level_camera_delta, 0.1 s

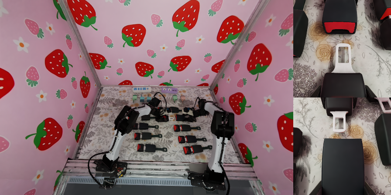R 302 884 495, -75 66 3, 4 1 100, 47. L 146 886 495, 71 71 -3, -3 -1 -100, 53. Camera 903, -1 78 63, 100 1 0

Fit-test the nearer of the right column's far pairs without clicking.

R500500500500500500489 L501494501500500500487
